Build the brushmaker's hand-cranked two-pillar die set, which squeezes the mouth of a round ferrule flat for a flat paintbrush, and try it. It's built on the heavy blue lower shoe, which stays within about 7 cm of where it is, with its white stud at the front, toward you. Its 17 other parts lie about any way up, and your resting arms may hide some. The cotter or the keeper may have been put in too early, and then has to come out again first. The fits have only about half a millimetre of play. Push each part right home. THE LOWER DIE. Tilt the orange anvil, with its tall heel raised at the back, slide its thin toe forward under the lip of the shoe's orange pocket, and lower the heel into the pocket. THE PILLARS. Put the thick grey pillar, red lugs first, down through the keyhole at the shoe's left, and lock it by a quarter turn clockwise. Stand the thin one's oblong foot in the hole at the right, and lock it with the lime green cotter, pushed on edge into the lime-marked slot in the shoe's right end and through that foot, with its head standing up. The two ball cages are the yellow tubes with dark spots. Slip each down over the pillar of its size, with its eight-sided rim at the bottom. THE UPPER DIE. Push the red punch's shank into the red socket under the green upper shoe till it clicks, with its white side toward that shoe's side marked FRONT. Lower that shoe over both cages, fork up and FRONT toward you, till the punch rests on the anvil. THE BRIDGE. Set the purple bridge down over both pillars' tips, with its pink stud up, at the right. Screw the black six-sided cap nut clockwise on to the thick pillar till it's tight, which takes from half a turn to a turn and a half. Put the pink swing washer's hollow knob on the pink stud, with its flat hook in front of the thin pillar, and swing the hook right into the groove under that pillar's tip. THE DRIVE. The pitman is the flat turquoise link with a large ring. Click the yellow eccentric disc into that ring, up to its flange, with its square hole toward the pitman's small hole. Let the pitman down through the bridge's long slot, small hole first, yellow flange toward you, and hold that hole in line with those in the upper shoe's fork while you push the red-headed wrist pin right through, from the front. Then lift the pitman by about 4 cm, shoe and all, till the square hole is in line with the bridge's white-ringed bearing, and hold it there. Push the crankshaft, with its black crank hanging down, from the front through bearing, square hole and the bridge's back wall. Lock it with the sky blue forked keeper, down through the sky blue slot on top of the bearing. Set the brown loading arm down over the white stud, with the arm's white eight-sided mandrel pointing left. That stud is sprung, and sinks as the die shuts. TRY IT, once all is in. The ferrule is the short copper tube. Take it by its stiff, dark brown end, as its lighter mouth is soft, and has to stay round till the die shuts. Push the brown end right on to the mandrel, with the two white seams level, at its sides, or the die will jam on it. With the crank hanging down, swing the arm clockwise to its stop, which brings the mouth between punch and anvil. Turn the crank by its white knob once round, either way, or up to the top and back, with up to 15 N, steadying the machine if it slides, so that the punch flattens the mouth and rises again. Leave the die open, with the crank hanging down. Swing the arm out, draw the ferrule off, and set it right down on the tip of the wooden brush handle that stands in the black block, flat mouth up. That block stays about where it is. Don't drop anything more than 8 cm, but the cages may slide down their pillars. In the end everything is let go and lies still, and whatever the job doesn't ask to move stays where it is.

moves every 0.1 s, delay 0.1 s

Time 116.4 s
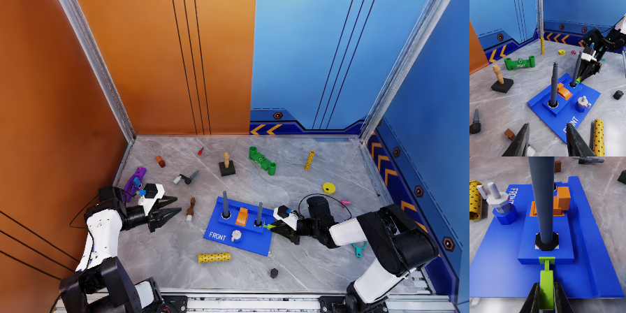C549 R532714347416550522527502596012 L455669345585525546547499412040

R492498503
R492497502501500501490
R492495502502499502490
R492493502503498503490
R492491503504497504490
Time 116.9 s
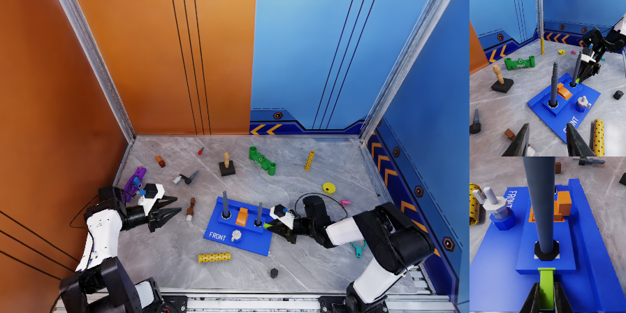C549 R530714347416550522527502596012 L455669345585525546547499412040

R491489503505497504490
R489486504506496505490
R487484505507496505490
R486483505508495506490
R484481505508495506490
R484481505508495506490
R484481506508495506490
R484481506509495506490
R484481506509495506490
R484481506509495506490
R484481506509495506490
R484481506509495506490
R484481506509495506490
R493492502504497503523 L503505500495500504511
R501503499499500499523 L506510500489501508511
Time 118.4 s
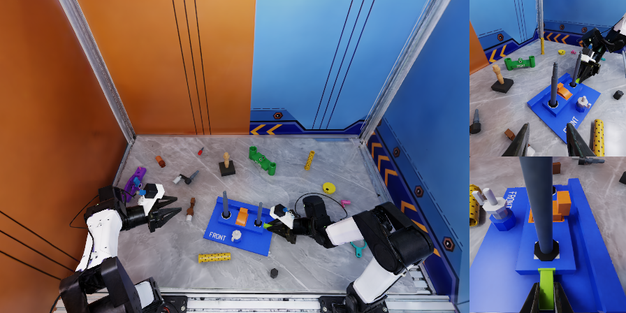C549 R530714347416550522527503596012 L455669345585525546547499412040

R501502498499500499518 L512516501483502515506
R504503498498500499500 L516517502479503521500
R509500495 L521519501476503529500
R515497492498499499500 L522521501474501535500
R522491489498498500500 L523525496474500539500
